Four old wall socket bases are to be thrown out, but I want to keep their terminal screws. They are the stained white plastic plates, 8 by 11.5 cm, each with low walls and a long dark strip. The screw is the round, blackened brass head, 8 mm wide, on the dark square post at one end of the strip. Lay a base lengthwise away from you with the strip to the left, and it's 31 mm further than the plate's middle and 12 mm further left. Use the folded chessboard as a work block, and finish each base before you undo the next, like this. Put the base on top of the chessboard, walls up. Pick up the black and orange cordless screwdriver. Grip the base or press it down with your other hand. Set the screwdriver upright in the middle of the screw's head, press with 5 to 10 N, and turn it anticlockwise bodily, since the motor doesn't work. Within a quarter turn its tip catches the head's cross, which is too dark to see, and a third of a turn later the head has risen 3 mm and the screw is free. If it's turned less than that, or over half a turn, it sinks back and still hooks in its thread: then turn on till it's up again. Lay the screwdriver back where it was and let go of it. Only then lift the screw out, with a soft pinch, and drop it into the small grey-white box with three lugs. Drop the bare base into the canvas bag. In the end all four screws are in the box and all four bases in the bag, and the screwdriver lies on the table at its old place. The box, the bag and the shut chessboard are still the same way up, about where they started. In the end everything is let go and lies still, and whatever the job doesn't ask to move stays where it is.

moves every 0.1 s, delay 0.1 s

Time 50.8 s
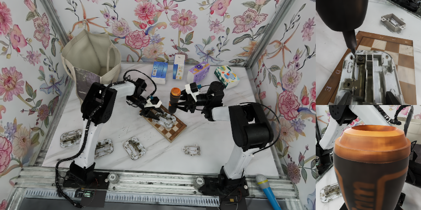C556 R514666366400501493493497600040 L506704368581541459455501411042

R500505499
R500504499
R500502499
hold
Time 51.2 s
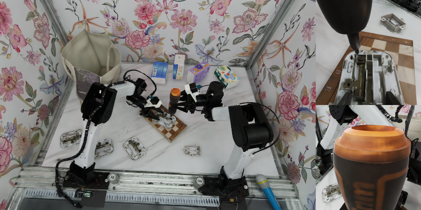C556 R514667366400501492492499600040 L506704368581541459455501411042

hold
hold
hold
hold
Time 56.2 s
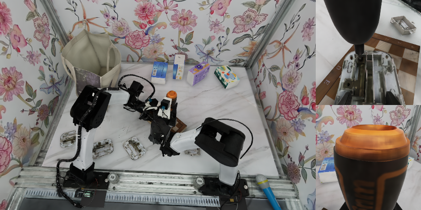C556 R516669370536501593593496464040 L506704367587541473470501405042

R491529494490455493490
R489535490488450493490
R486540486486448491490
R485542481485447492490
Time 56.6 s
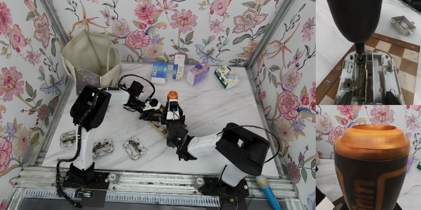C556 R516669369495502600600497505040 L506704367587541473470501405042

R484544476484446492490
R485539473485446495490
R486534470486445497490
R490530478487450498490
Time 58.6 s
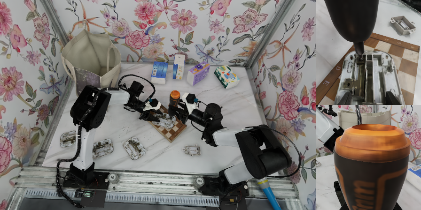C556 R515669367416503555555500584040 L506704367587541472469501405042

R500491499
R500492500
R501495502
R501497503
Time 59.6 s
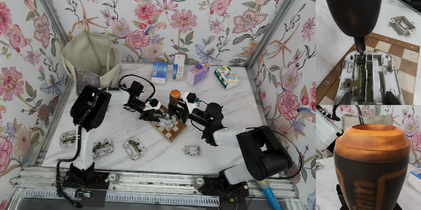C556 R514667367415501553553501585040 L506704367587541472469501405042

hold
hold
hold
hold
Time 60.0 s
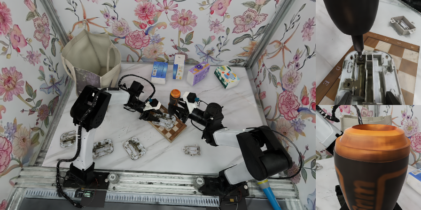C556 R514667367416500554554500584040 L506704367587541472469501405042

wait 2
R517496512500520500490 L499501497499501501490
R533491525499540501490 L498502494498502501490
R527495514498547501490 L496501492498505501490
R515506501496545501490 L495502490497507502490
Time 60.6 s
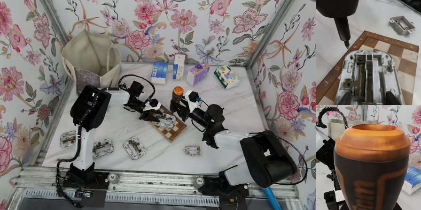C556 R519660370432494573573499568040 L505704366586541471468501405042

R501523495493533498490 L496501494497510501490
R496532498491525495490 L499501497496512500490
R504527506493519495490 L500500499496513499490
R509521510494514495490 L498500498496513499490
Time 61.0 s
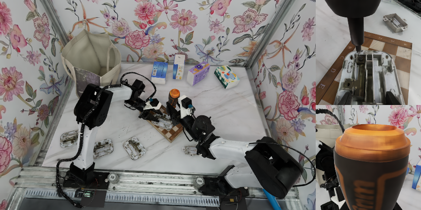C556 R514664366449498586586502551040 L506704366582543463459500409042

R509513508497509496490 L498499497496513499490
R504509505498505497490 L497499497495513499490
R501508503498502498490 L498499499496512499490
R500508503498501498490 L500499502497512498490
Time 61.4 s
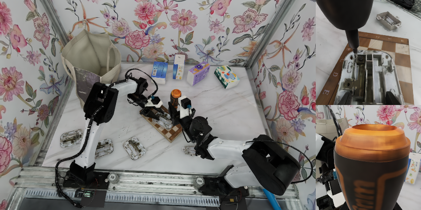C556 R516665368455499589589501545040 L506704368577544454448501414042

R499508502498500498490 L501500503498509498490
R498506501 L502501504498507498490
R498504500 L500501500498504498490
L500501499498502498490
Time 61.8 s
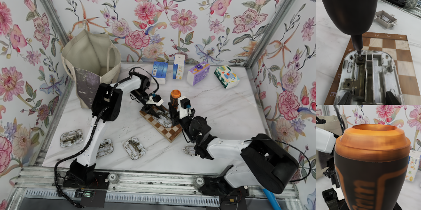C556 R516667368456501590590501544040 L507704370573543447441502419042

L500501498497501499490
L500501499497500499490
L501501500497500498490
L501501500497500498490
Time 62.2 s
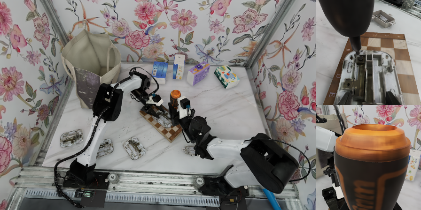C556 R516667368456502590590501544040 L507704370572544446439502421042

hold
hold
hold
hold
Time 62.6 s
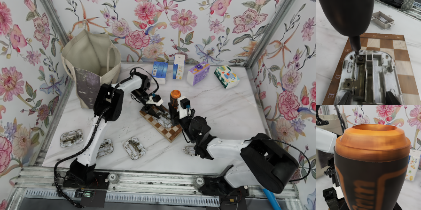C556 R516667368456502590590501544040 L507704370572542445439501421042

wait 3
R500499499
R499500497
R499500497
R499500497
hold
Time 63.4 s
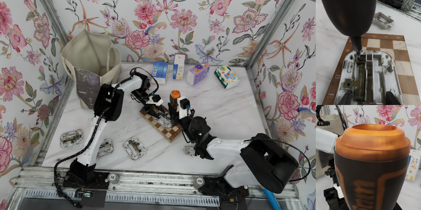C556 R516667368455502589589501545040 L507704370572541445439500421042

hold
hold
hold
hold
hold
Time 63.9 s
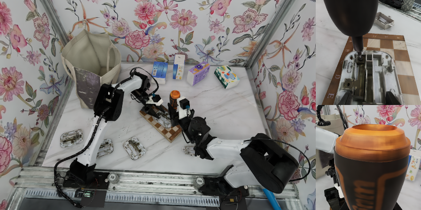C556 R516667368456502590590501544040 L507704370572541445439500421042

R502500499
R502501499
R502501499
R502501499
R502501499
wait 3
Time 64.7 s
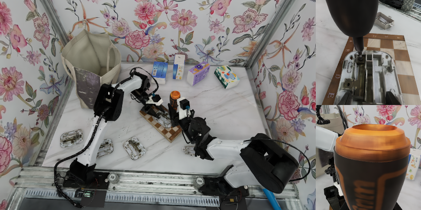C556 R516668368456503590590500544040 L507704370572541445439500421042

R500498500
R500497500
R500497500
R500498499
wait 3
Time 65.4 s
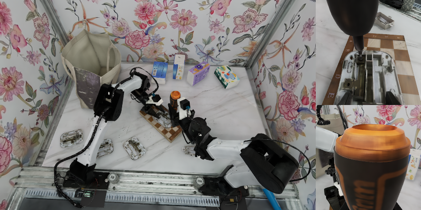C556 R516668368456502590590500544040 L507704370572541445439500421042

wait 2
R499506502498500498490
R498512503497500497490
R498519503495500495490
R497526503493500493490
R493532499492497491490
R490537494490493490490
R490543489488486490490
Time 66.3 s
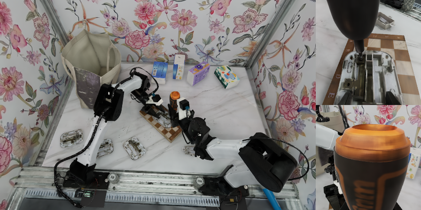C556 R516669368456503590590500545040 L507704370573541445439501421042

R492551485485479490490
R492549483484472493490
R492547481483467494490
R491545483483464495490
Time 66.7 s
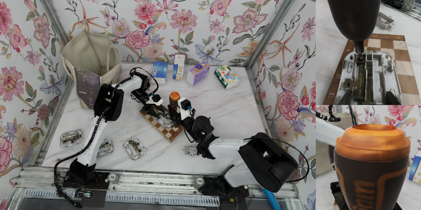C556 R515669367443502582582499557040 L507704370573541445439501421042

R490542485482463496490
R491537490484466497490
R494533496484469497490
R496529499486476497490
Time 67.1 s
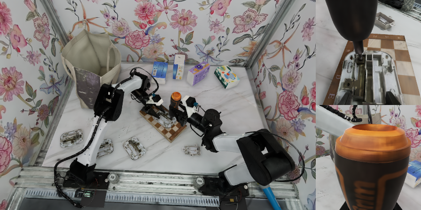C556 R516669366419501559559499581040 L507704370573541445439501420042

R498525503488483497490
R498516499492489498490
R497507497496494499490
R497505499497497499490
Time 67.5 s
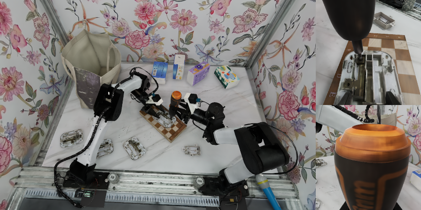C556 R516669366413501548548499587040 L507704370573541445439501420042

R497503500497498499490
R497503501497498499490
R498503501497498499490
R498503501497498499490
R498503501497498499490
R498503501497498500490
R498503501497498500490
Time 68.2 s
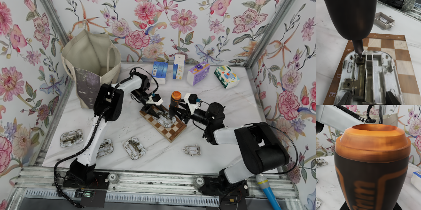C556 R515669366412501548548499588040 L507704370573541445439501420042

R498503502497499500490
R498504502497499499490
R499505503497500499490
R500505502497500499490
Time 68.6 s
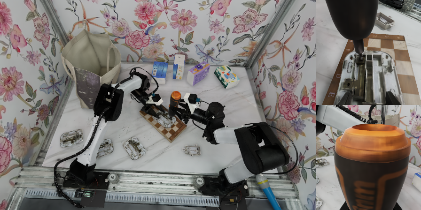C556 R515669366411501546546499589040 L507704370573541445439500420042

R500505502
R500504501
R500504501
R500504501
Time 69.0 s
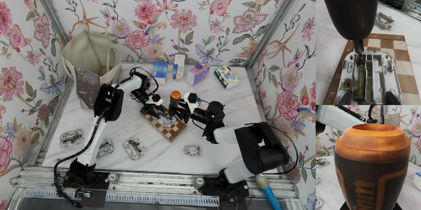C556 R515669366411501546546500589040 L507704370573541445439500420042

R500504501
R499516493493496498490
R497527486487492496490
R498531482485484497490
R498535479482476497490
R500530480483468498490
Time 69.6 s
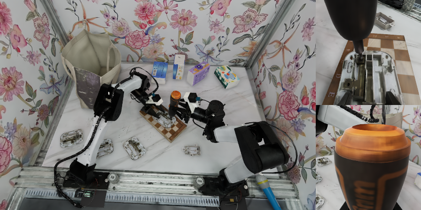C556 R515669366409502541541500591040 L507704370573541445439500420042

R501526481485463499490
R502522486487462499490
R503518491489464499490
R502517495490472499490
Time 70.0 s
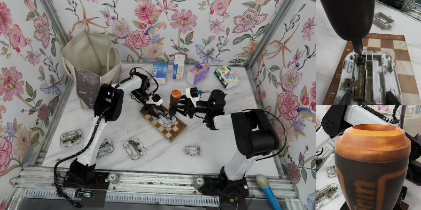C556 R515669366400501504504501600040 L507704370573541445439501421042

R502516498493480499490
R503515497494489499490
R503515497495495499490
R501501495501498500490
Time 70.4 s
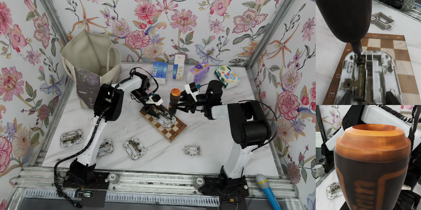C556 R515669366401501487487502599040 L507704370573541445439501421042

R499487493505499501490
R499490495504500501490
R499494496502500501490
R500495497
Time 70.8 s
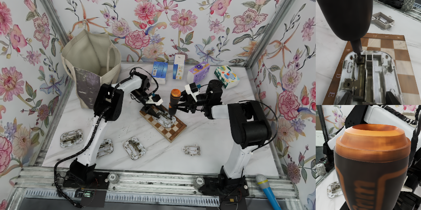C556 R515668365401501486486500599040 L507704370573541445439501420042

R500495497
R500496497
R500497497
R500498497
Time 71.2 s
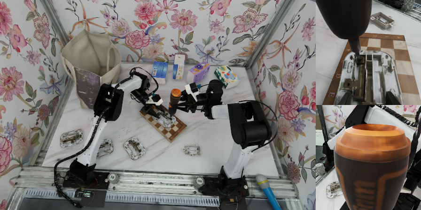C556 R515667365401501486486498599040 L507704370573541445439501420042

R500499497
R500500497
R500501498
R500502498
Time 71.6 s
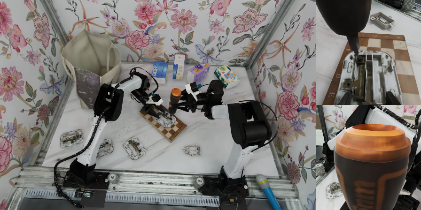C556 R515666365401501486486497599040 L507704370573541445439501420042

R500502499
hold
hold
R500502501
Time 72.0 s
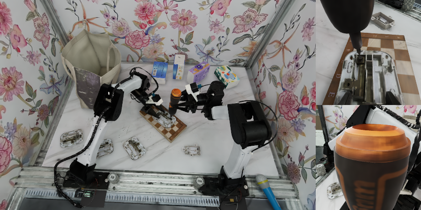C556 R515666365401501486486498599040 L507704370573541445439501420042

R500502501
R500503501
R500503501
R500502501
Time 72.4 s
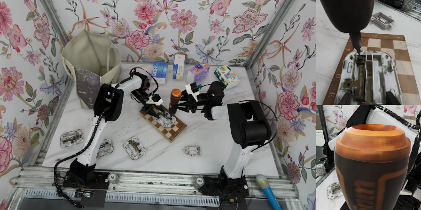C556 R515667365401501486486498599040 L507704370573541445439501420042

hold
hold
hold
hold
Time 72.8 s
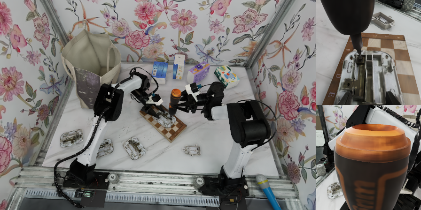C556 R515667365401501486486498599040 L507704370573541445439501420042

hold
R502492504493506499490 L500500500500500500514
R505484508486511497490 L500500500500500500512
R520489506473522496490 L500500500499499501509
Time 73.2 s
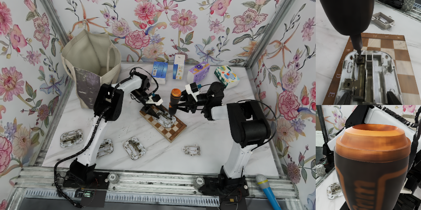C556 R515667366401501490490505599040 L507704370573541445439501420053

R534493502467531494490 L500499499498499501500
R546509498459538494490 L502491497495497507500
R548522497452540495490 L503483494493496511500
R547529496449540496490 L505476494491491523500
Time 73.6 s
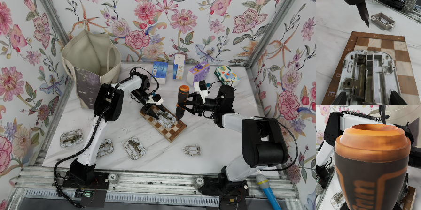C556 R527667365404508525526539588040 L507704370572541445442494419053

R547530495448540497490 L508470494492488534500
R548528495450540498490 L509476496492481545466
R548528492450541499490 L507487499492474552466
R549531490450541500490 L503498501492465556481
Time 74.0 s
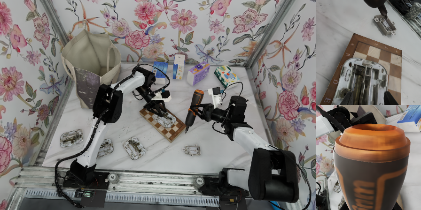C556 R541673365419526553554569549040 L510697367563558448455472415029

R550532489450542500490 L499504504494458557500
R552531489450542500490 L497503506499452555500
R553525491452543498490 L496497508504449553500
R555520491455543496490 L495491509510446549500
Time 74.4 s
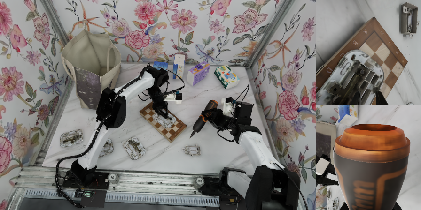C556 R559687362450562561560575473040 L512700365534586463514456411019

R556523489455543494490 L494487509515444546500
R557528485453544492490 L505491510518447535500
R558530481453543490490 L517494514522453526500
R555527483456539488490 L510513510517466520500
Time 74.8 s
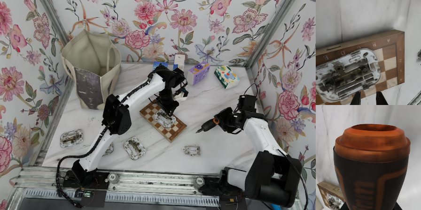C556 R575696360476587544544550425040 L516693366517598488559480422019

R553525484458535486490 L497533503509476519500
R541518488467526488490 L484534501503484516500
R530512489475519491490 L488517511505490509500
R517502488485511495490 L496504515507494503500
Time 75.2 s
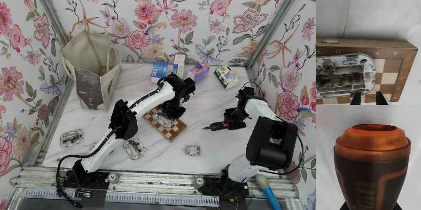C556 R591708359497600509516509402040 L518700362501600495576496436019

R508496488491506498490 L498501514507497501500
R502493489494503500490 L498501513506498501500
R500492491495501501490 L498501513506498501500
R499492493496501501490 L497500510505499501500
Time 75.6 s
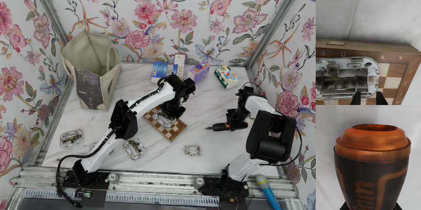C556 R593708357499600504511504401040 L518700364501600498578498437019

R499492494497500501490 L497500507503499501500
R499494494497500501490 L498500503
R499497493 L499498501
R499498495 L500498500
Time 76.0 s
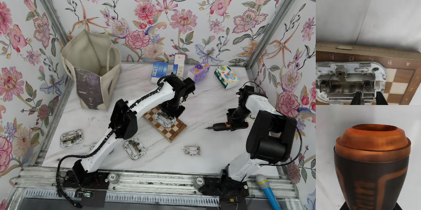C556 R593707357499600502511502401040 L517701366500600501578501438019

R499498497 L501498499
R499498500 L501498499
R500499501 L501498499
R500499502 L501498499
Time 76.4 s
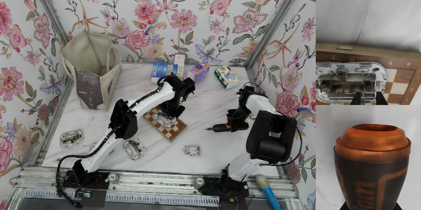C556 R593707355498600500511500401040 L517701366500600501578501438019

R500499502 L501498499
R500499502 L501498499
R500499502
R500499502
R500499502
R500499502
hold
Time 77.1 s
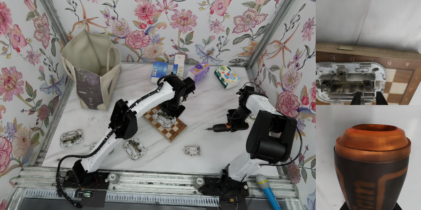C556 R593707355498600500511500401040 L517700366500600502578501438019

hold
hold
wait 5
R500505502501500500490 L501504501
R500510503502500499490 L502508502501501499500
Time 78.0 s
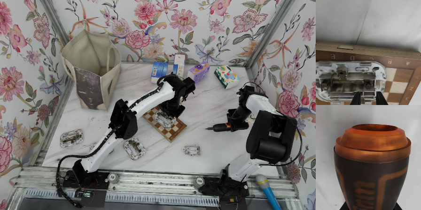C556 R593707356499600501511501401040 L517700366500600501578501438019

R499515501 L502510502
R498520495499500500490 L502511502
R497521491497500501490 L502507502
R498519490496500501490 L502504502501501499500
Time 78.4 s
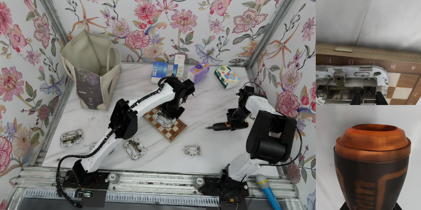C556 R594709358500600504511504401040 L517704366499600501578501438019

R497518490496500501490 L501502501
R497519488495500501490
R497516489494500501523
R497511490495500501523
